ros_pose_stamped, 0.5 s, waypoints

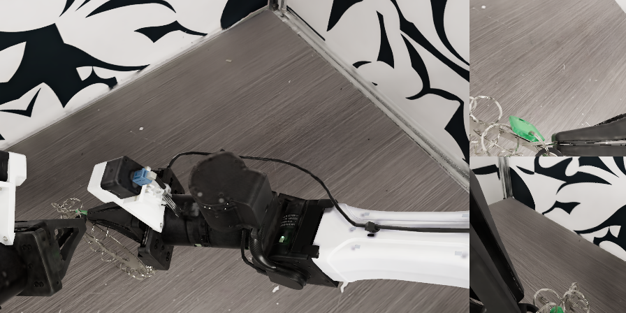R 412 -6 232, 68 70 -20, 72 -70 0, 2. L 410 31 246, 32 -71 -63, -63 -66 42, 17. Camera 136 -4 753, 41 -30 -86, -59 -81 0
right_pose: {position: {x: 0.4120, y: -0.0059, z: 0.2323}, orientation: {x: -0.714, y: -0.301, z: -0.583, w: 0.246}}
right_gripper: {position: 0.0017}
left_pose: {position: {x: 0.4104, y: 0.0313, z: 0.2456}, orientation: {x: 0.865, y: -0.258, z: 0.280, w: 0.326}}
left_gripper: {position: 0.0168}

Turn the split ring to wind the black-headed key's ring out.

right_gripper: {position: 0.0000}
left_pose: {position: {x: 0.4109, y: 0.0313, z: 0.2480}, orientation: {x: 0.864, y: -0.257, z: 0.285, w: 0.326}}
left_gripper: {position: 0.0007}
